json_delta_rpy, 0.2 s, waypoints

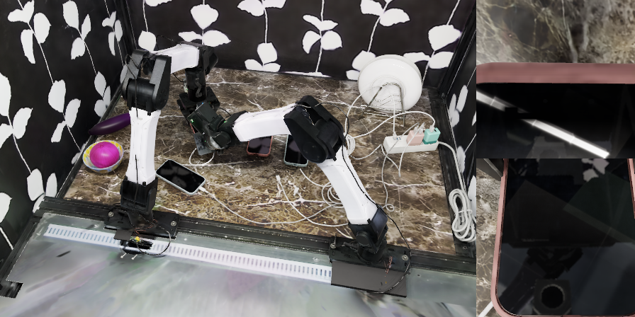R 280 179 69, 60 36 -71, 52 -85 1, 33. L 373 227 76, 0 -1 -100, 54 -84 1, 75. Camera -642 -85 1025, 67 12 -74, 17 -98 -1

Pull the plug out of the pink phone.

{"right": {"position": {"x": 3.6, "y": 0.0, "z": -2.6}, "rotation": {"roll": 0.1, "pitch": 0.2, "yaw": 0.4}}, "left": {"position": {"x": -0.3, "y": 0.1, "z": -0.3}, "rotation": {"roll": 0.2, "pitch": 0.0, "yaw": 0.0}, "grip": 0.38}}
